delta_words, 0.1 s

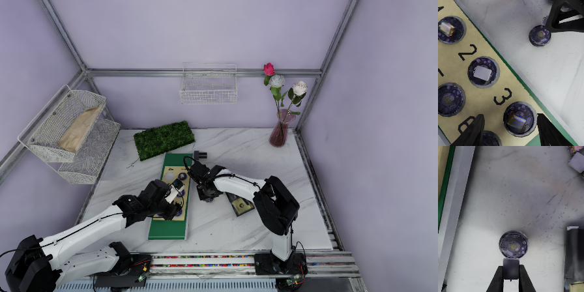R -44 831 398, -9 97 23, 95 2 32, 15. L -186 796 335, 35 84 42, 76 0 -65, 57. Camera 897, 0 77 63, 100 0 0

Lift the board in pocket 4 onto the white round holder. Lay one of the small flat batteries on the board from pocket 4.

R left 1 down 4 away 7 tipaway 3 cw 4 tipleft 1 close 5 L right 1 up 1 away 2 tipaway 1 tipright 1 open 1
